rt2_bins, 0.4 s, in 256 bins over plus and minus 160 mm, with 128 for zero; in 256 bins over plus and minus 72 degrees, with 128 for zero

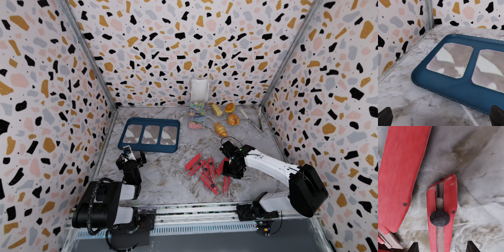R 179 -196 51, 0 2 -100, -33 -94 -2, 46. L 325 339 94, 92 31 -26, 31 -95 -4, 98. Camera -113 73 882, 61 -8 -79, -9 -100 3

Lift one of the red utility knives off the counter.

0 129 128 116 128 128 128 137 128 128 128 128 128 128 0
